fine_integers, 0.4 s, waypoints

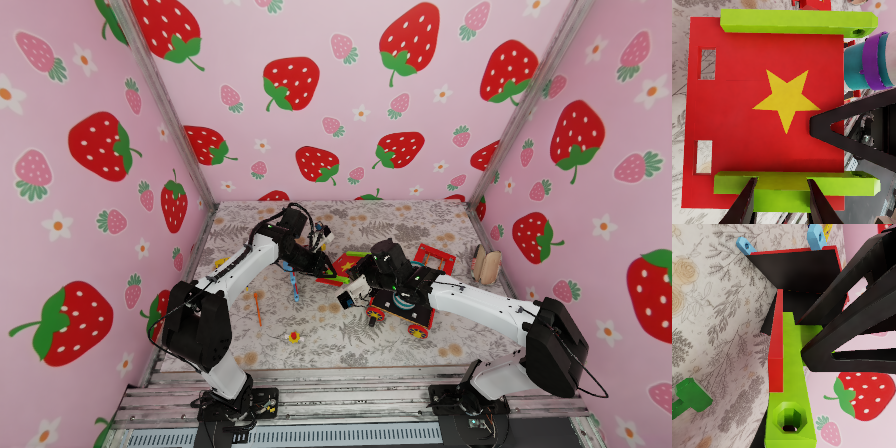R 295 5 173, 51 60 -61, 42 44 79, 5. L 291 68 177, -2 -70 -72, -49 -62 61, 32. Camera -132 66 863, 67 -2 -74, -2 -100 1
29529,534,17285,9366,24085,11996,478,29075,6750,17652,23001,-6158,2294,3168

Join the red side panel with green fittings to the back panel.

29516,561,17287,9335,24093,11990,0,29090,6748,17659,22998,-6169,2304,6056
